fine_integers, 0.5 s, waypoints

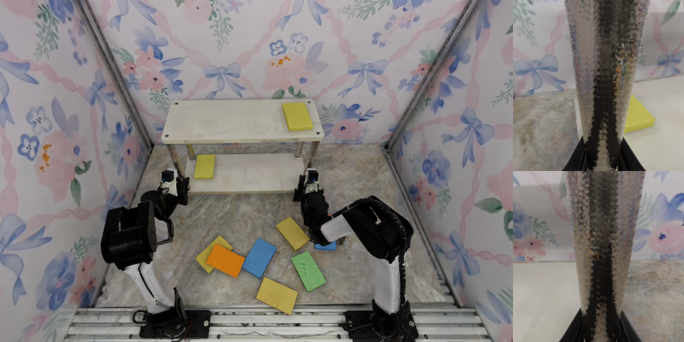R 466 -119 115, 100 0 -7, -1 -100 -2, 26. L 451 343 123, 96 -25 -9, -25 -97 0, 26. Camera -113 69 872, 63 0 -78, 0 -100 0
46640,-11938,11485,-22872,244,-21404,2561,45143,34271,12314,21827,-2856,19965,2568

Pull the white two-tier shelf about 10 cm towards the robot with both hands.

40582,-11755,12549,-22747,89,-21714,1532,39462,34075,13386,21429,-2943,20153,1535
